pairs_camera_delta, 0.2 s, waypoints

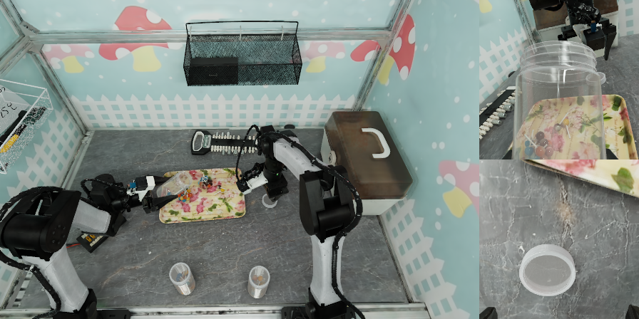R 99 100 937, -3 61 79, -36 -75 56, 82. L -213 90 856, 94 -23 26, 31 88 -36, 53. Camera 864, 1 -63 -78

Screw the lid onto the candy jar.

R: position x=+7 y=+14 z=+8 rotation rx=-1.3 ry=+0.9 rz=-0.9 grip=+1 | L: position x=+0 y=+0 z=+0 rotation rx=+0.1 ry=-0.3 rz=+0.7 grip=-40
